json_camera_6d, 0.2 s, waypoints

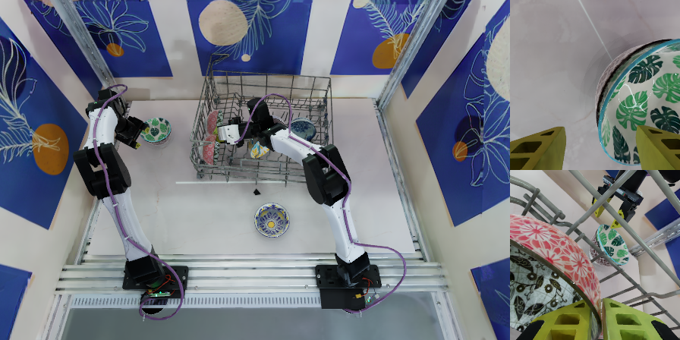R -136 -124 986, -95 8 30, -16 -96 -22, 5. L -436 -124 1084, 15 21 96, 47 -88 12, 45. Camera 960, -1 -51 -86
{"right": {"position": [-0.136, -0.124, 0.986], "rotation": [-0.274, 0.260, -0.926, -0.158, -0.962, -0.223], "gripper": 0.005}, "left": {"position": [-0.436, -0.124, 1.084], "rotation": [-0.871, -0.431, 0.236, 0.466, -0.876, 0.121], "gripper": 0.045}}

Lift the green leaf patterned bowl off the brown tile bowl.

{"right": {"position": [-0.140, -0.113, 1.006], "rotation": [-0.305, 0.254, -0.918, -0.163, -0.963, -0.212], "gripper": 0.000}, "left": {"position": [-0.433, -0.120, 1.098], "rotation": [-0.859, -0.449, 0.246, 0.486, -0.866, 0.117], "gripper": 0.046}}
